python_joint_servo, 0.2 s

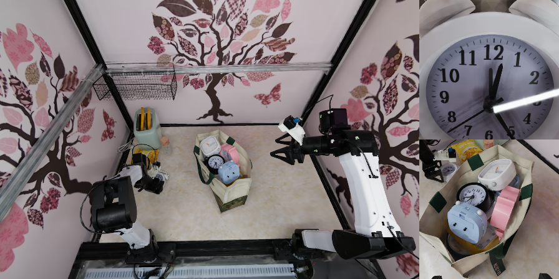R joints -1 76 98 -79 -47 -44, 267 -187 379, 38 73 -57, 86 -51 -7, 70. L joints 12 95 49 -36 5 28, 288 348 26, 15 -5 -99, -30 -95 0, 85. Camera -116 60 891, 64 -1 -77, -2 -100 -1
right.servo_j([-0.023, 1.329, 1.706, -1.386, -0.818, -0.775])
right.gripper.move(0.070)
left.servo_j([0.213, 1.663, 0.863, -0.635, 0.087, 0.493])
left.gripper.move(0.085)

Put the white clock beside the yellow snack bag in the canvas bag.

left.servo_j([0.210, 1.675, 0.863, -0.634, 0.086, 0.488])
left.gripper.move(0.086)
